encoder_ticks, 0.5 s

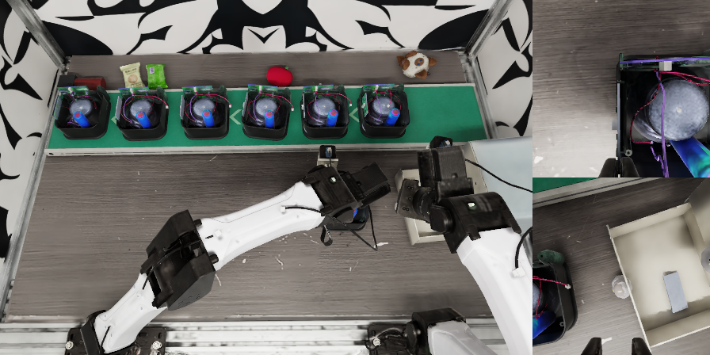R joints 8 62 50 -52 10 19, 258 -300 155, 45 -12 -88, -24 -97 0, 17. L joints -63 135 121 -65 -19 -58, 275 -124 83, 37 -1 -93, -5 -100 0, 1. Camera -17 -20 881, 41 2 -91, -1 -100 -2
2139,2751,2622,1454,2164,2269,17,1330,3587,3429,1313,1837,1384,1

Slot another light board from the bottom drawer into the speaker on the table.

2139,2751,2622,1454,2164,2269,17,1329,3593,3424,1323,1839,1386,0
